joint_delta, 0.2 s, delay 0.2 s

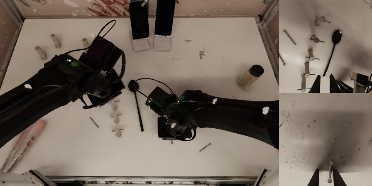R joints 50 104 58 -42 -1 50, 190 -71 13, 0 3 -100, 0 -100 -3, 24. L joints -33 87 66 -46 1 -63, 291 114 136, 30 -21 -93, 45 -83 33, 15. Camera 9 30 700, 44 1 -90, 1 -100 -1

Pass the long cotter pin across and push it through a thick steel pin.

R411290447491508512501 L462529520484498498499
